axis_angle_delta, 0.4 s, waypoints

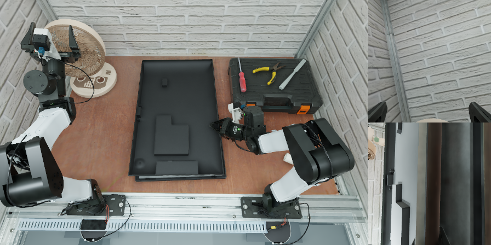R 301 -118 46, 45 75 -47, 4 -55 -84, 9. L 411 376 417, 86 4 51, 18 -95 -24, 88. Camera -136 -18 824, 50 2 -86, 2 -100 -1

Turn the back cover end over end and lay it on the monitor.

right position: -0.4 0.0 -0.2; rotation: 0.00 0.49 0.87 0.8; gripper: 0.0
left position: 0.0 0.0 0.0; gripper: 8.9
